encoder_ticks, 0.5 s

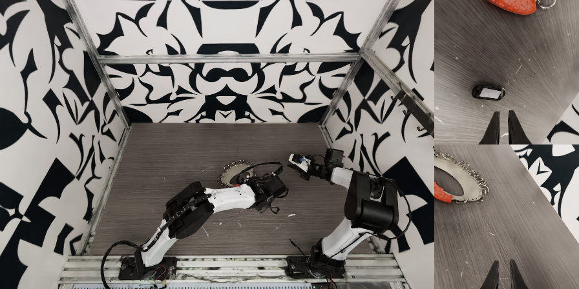R joints -16 100 51 -4 -52 -75, 400 -285 97, 58 65 -50, 81 -41 41, 13. L joints -63 125 93 -28 -12 -107, 252 -153 53, 38 -32 -87, 62 -61 50, 11. Camera -128 61 899, 63 -1 -78, -1 -100 1
1865,3189,2624,2001,1461,1198,13,1329,3473,3108,1728,1907,826,11

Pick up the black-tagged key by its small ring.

1865,3189,2624,2001,1461,1198,13,1333,3499,3113,1746,1909,834,12
